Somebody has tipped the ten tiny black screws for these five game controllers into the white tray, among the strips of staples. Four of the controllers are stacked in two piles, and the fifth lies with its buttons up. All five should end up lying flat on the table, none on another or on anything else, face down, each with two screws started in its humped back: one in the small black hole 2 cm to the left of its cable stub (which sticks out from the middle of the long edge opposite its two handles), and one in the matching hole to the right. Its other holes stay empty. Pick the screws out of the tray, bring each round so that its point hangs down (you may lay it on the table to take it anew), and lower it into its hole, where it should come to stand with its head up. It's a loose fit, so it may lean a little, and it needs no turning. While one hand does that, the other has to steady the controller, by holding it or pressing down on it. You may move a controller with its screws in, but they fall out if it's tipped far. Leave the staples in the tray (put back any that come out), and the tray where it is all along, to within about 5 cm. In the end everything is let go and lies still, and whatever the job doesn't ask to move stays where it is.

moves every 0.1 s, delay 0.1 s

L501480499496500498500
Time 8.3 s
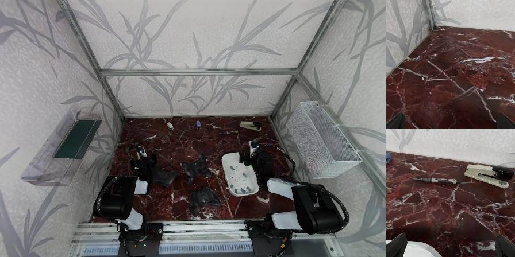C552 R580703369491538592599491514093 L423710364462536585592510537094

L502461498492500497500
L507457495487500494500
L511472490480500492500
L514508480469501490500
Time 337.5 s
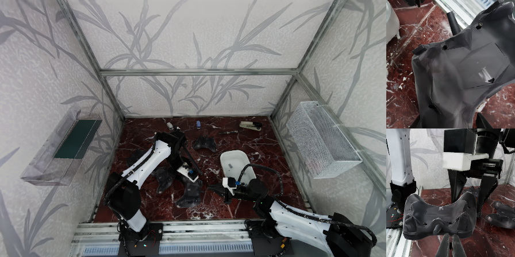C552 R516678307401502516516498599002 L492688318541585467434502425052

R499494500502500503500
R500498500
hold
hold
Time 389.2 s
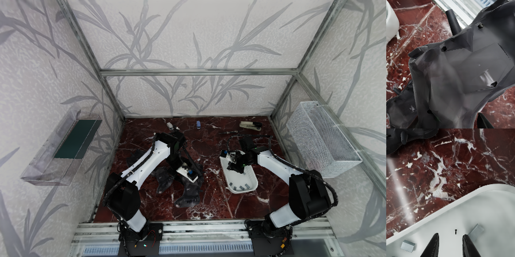C552 R550714347456589514533501595024 L492688318542585467434503425054

R505521507502502497500
R504520506502502498500
R503515506502502498500
R502512506502502498500
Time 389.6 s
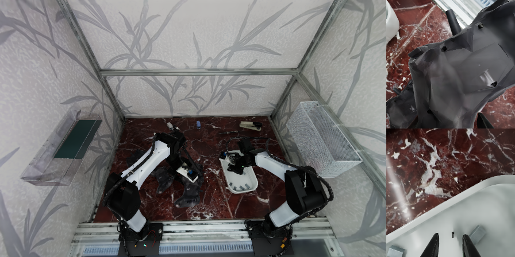C552 R551720348460590514533500594024 L492688318542585467434503425054

R502510505
R502511504
R502512503
R502512503
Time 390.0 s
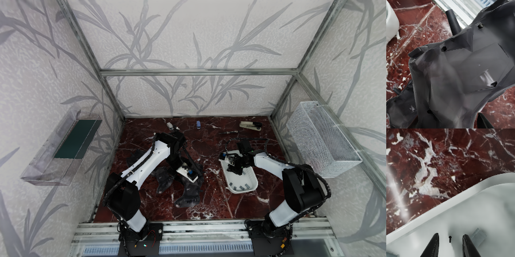C552 R552723349461591515533499594024 L492688318542585467434503425054

R502508503
R502505503
R501502503
R502502502
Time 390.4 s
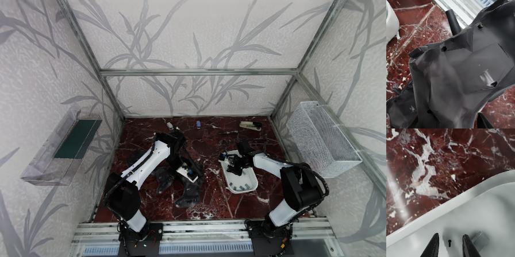C552 R552725349461591515534499594024 L492688318542585467434503425054

R502502501
R502502501
R502502501
R501501501
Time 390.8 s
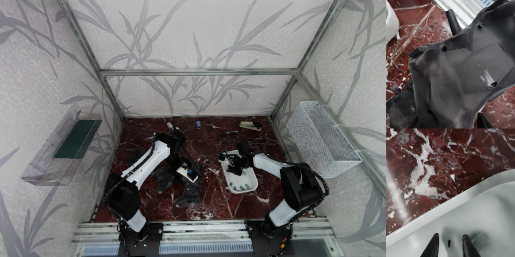C552 R552725349461591516534498594024 L492688318542585467434503425054

hold
hold
hold
hold
